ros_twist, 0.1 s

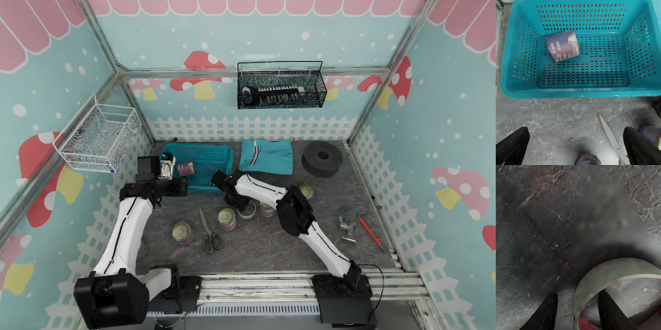R 328 71 14, 15 -8 -99, -49 -87 0, 36. L 317 314 210, 61 -5 -79, -8 -100 0, 93. Camera -118 42 881, 62 -1 -79, -1 -100 1

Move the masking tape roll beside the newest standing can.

right_twist: {linear: {x: -0.004, y: -0.003, z: -0.007}, angular: {x: 0.00, y: 0.00, z: 0.00}}
right_gripper: {position: 0.036}
left_twist: {linear: {x: 0.000, y: 0.000, z: 0.000}, angular: {x: 0.00, y: 0.00, z: 0.00}}
left_gripper: {position: 0.093}
